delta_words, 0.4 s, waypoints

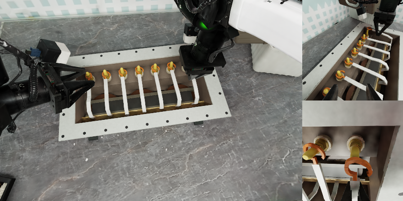R 119 463 294, -8 100 -2, 99 8 15, 9. L -155 401 245, 74 39 55, 60 -1 -80, 41. Camera 565, 1 91 42, 100 -1 0

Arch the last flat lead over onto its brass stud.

R left 5 away 9 tipaway 0 close 9 L right 0 tipaway 0 open 1
